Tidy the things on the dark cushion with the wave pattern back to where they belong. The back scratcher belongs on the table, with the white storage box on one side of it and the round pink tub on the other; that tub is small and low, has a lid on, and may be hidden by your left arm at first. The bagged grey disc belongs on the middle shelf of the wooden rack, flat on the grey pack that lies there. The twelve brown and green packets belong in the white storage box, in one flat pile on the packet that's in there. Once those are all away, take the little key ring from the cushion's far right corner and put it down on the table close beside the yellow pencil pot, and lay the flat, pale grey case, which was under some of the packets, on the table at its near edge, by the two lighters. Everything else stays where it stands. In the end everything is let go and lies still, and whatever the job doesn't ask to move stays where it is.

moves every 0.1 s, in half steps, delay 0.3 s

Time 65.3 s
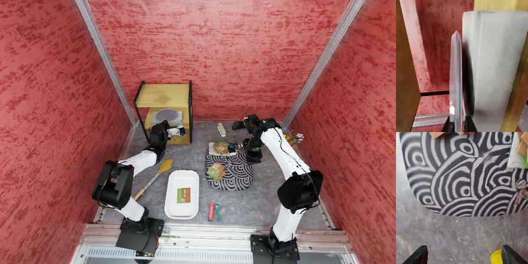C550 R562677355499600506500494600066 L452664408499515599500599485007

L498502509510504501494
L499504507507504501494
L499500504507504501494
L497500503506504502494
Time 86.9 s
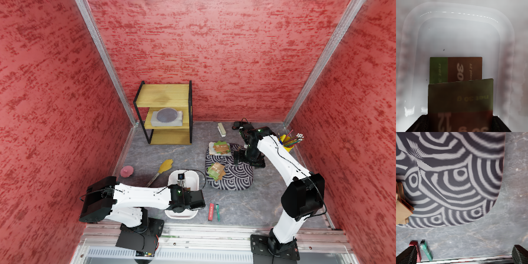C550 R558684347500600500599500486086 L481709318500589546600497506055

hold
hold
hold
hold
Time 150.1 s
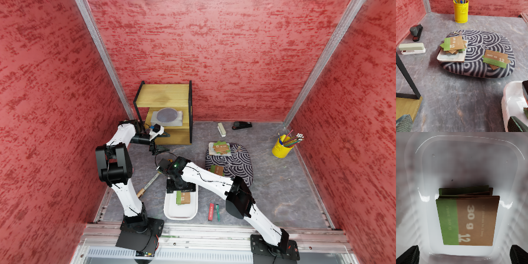C550 R479704324497600500600503506084 L461672376593536509509501400087

R567480539501508501500
R562478542504506504500
R556478539506504505500
R562474542506506505500
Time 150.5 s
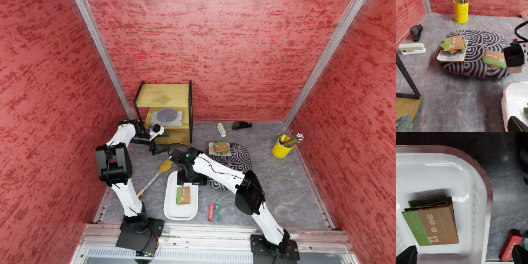C550 R493700331501600498600499497086 L461672376593536509509501400087

R564472546506508505500
R559474542506506505500
R562478542506506505500
R557480538506504502500
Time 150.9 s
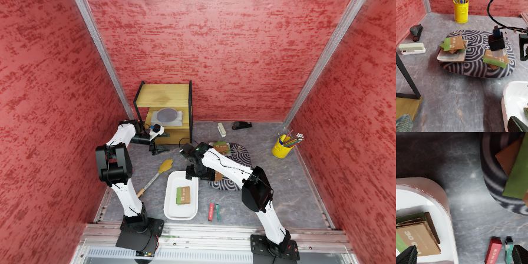C550 R503700337501600497600499490086 L461672376593536509509501400087

R551480532506502502500
R540478527507502504500
R534482522506500502500
R527484518506498502500
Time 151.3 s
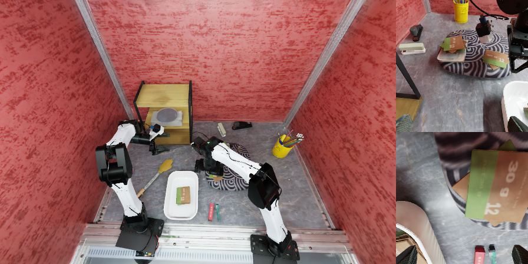C550 R513699344501600497599499483086 L461672376593536509509501400087

R522486517506498502500
R521488513506498502500
R519486512506498502500
R516486512506498502500
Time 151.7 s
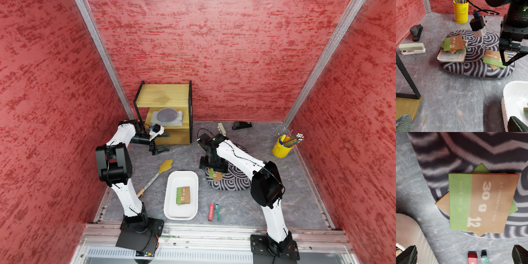C550 R519699348501600497598499480086 L461672376593536509509501400087

R515484513507498504500
R516484512507498504500
R512484508506498502500
R507480507506498502500
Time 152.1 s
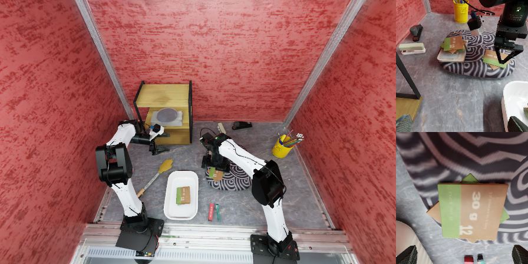C550 R522700349501600497598498479086 L461672376593536509509501400087

R502480504507496504500
R502480504507496504500
R502480504507496504500
R500480503506496502500
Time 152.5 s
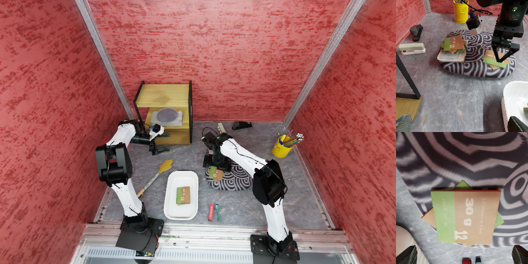C550 R523701350501600497597498478086 L461672376593536509509501400087

R501482501506496502500
R501488501
R501496501
hold
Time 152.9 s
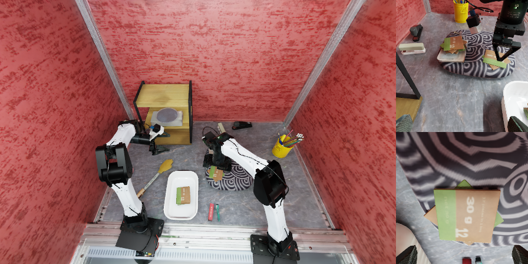C550 R523699350500600498598500479086 L461672376593536509509501400087

R501504501
R501504501
R500504500
R500504500
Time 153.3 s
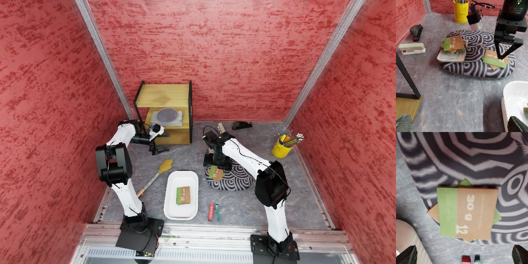C550 R523698350499600500598501480086 L461672376593536509509501400087

hold
R500504500
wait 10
R502520504504506496500
R502534507507508493500
R505544507508510491500
R500530508508508494500
R495526509507506498500
R493522507506504500500
R492526503
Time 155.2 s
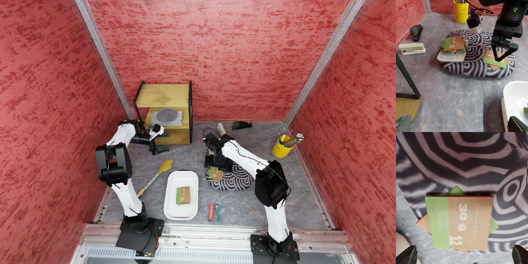C550 R525702351503600501597497477086 L461672376593536509509501400087

R493524502
R494524500
R494526500
R496526499
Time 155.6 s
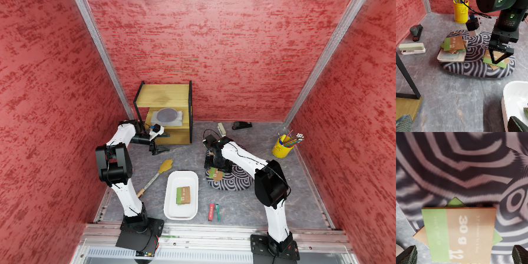C550 R525705352503600504597498476086 L461672376593536509509501400087

R494520500
R496512499
R496508499
R496506496
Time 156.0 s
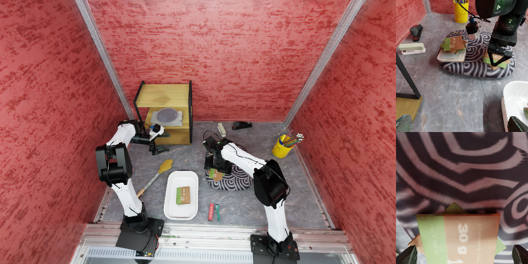C550 R526708352503600504597498476086 L461672376593536509509501400087

R496506496
R496506496
R496506496
R497506497
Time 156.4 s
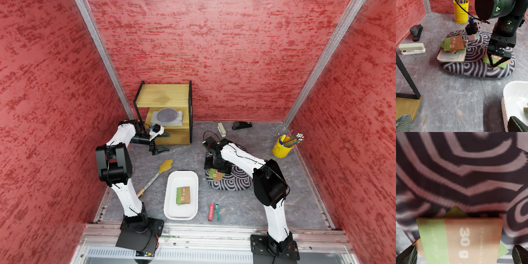C550 R525709352503600504597498475086 L461672376593536509509501400087

hold
hold
hold
hold
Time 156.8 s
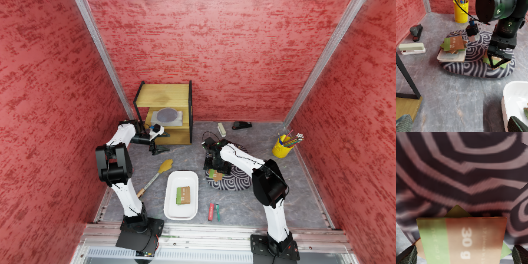C550 R525709352503600504597498475086 L461672376593536509509501400087

R501500499500500500471
R501500499500500500471
R500500500500500500484
R499498501500500500491
R499498499500500500492
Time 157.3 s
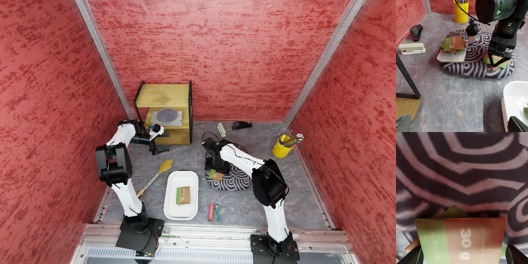C550 R525710352504600504597497475071 L461672376593536509509501400087

R499498501500500500492
hold
hold
R497498503
R497496503
R497496503
R497496503
R497496503
R497496503
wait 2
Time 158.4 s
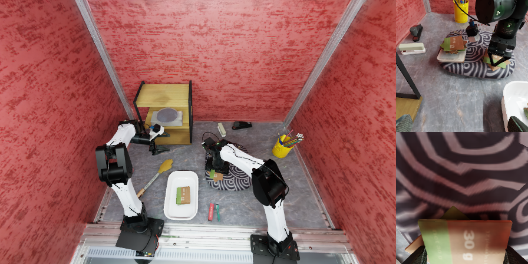C550 R525710352504600504597497475067 L461672376593536509509501400087

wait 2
R500472497
R496442496
R482428487499498501490
R473428473497494500490
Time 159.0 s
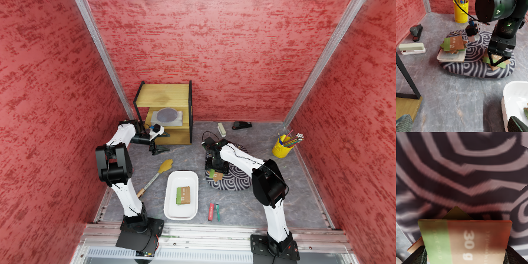C550 R525709352504600504597498475067 L461672376593536509509501400087

R459456450493490499490
R447480439492486500490
R446496441492488500490
R440500444490488502490
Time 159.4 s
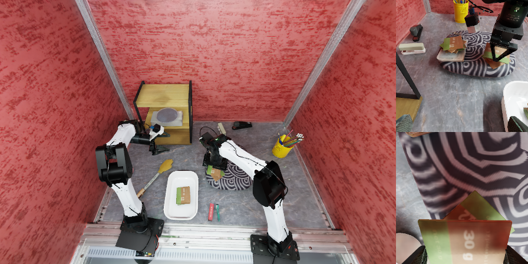C550 R520699353501600507597500477067 L461672376593536509509501400087

R436500448492488503490
R439500454492488503490
R438500450492488503490
R435500447492488503490
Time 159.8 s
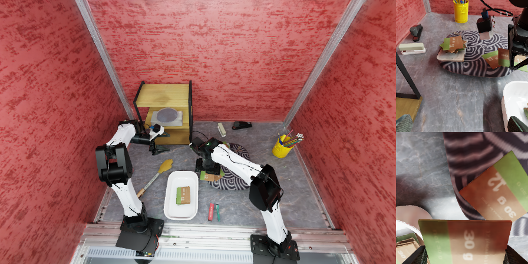C550 R509697344501600506599500486067 L461672376593536509509501400087

R439500451492488503490
R437502447492488503490
R437502447492488503490
R442502451490488502490
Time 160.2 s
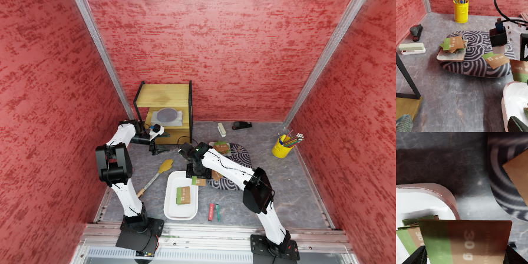C550 R498697338499600505600502494067 L461672376593536509509501400087

R439510451490488502490
R440518450489488501490
R462518461490492499490
R484534473490496496490
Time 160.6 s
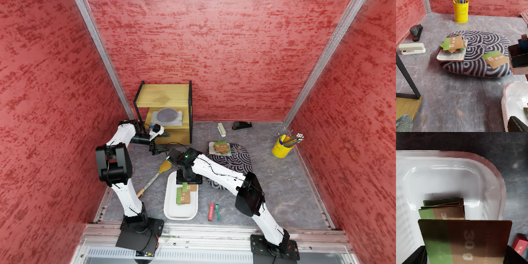C550 R486697330496600504600504502066 L461672376593536509509501400087

R501544484491500495490
R504550490491500495490
R504556493491500495490
R503550497493502496490
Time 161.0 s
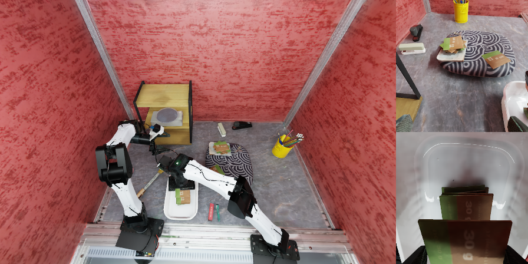C550 R479701325496600501600504508066 L461672376593536509509501400087

R503542500494502498490
R503534500
R504532498
R505532497494500498490
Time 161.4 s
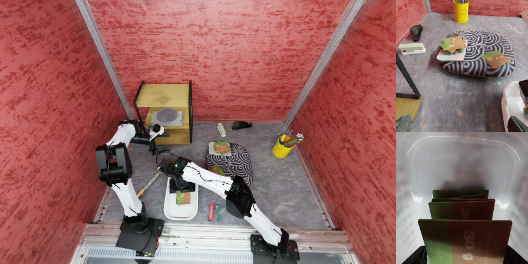C550 R479707324499600499600501508066 L461672376593536509509501400087

R505530497494500498490
R504530498494502498490
R505526497494502498490
R508520497494502498490
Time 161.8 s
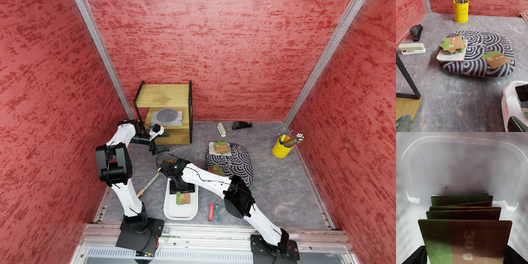C550 R479710325499600499600501508066 L461672376593536509509501400087

R510516495494500498490
R510514495494500498490
R510512495494500498490
R510512495494500498490
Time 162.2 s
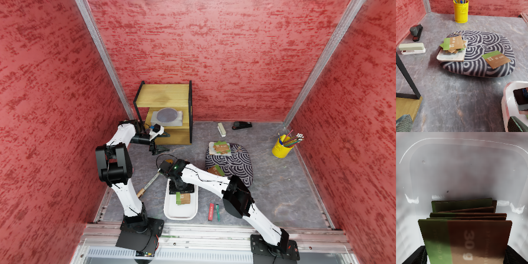C550 R478712325499600499600501507066 L461672376593536509509501400087

R507510495
R504508496
R503504497
hold
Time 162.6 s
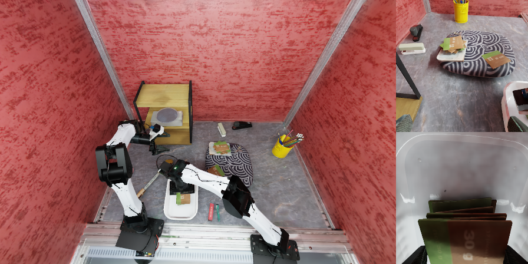C550 R479713324499600498600501507066 L461672376593536509509501400087

hold
hold
hold
R500500503500500500514
